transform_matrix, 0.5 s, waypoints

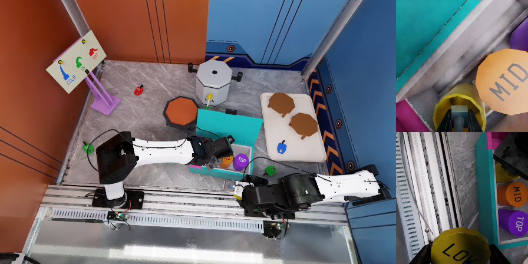R 28 -164 168, 25 40 -88, 96 -18 20, 58. L 195 -64 73, 40 -22 -89, -76 -62 -19, 17. Camera -141 -9 913, 46 1 -89, 6 -100 2
right matrix: 0.078 0.964 0.254 0.028 0.897 -0.179 0.403 -0.164 0.434 0.196 -0.879 0.168; gripper: 0.058
left matrix: 0.504 -0.764 0.402 0.195 -0.755 -0.616 -0.225 -0.064 0.420 -0.190 -0.888 0.073; gripper: 0.017

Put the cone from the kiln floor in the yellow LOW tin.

right gripper: 0.055
left matrix: 0.500 -0.772 0.393 0.196 -0.764 -0.607 -0.219 -0.064 0.407 -0.191 -0.893 0.071; gripper: 0.032
